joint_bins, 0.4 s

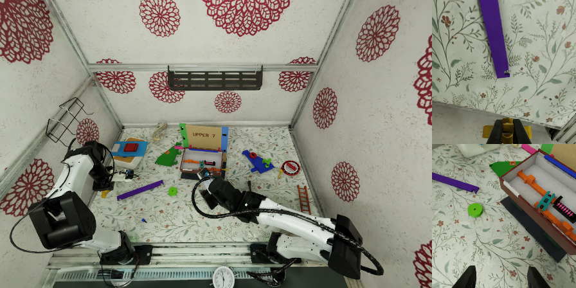R joints 60 65 46 -20 14 10, 207 -24 193, 60 54 -59, 68 -73 2, 45. L joints 19 86 70 -73 -3 94, 243 404 139, 1 8 -100, -97 -24 -3, 10. Camera -130 -64 879, 64 0 -77, -1 -100 0

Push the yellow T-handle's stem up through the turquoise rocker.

155 164 135 171 157 150 125 110 118 130 121 161 94 0
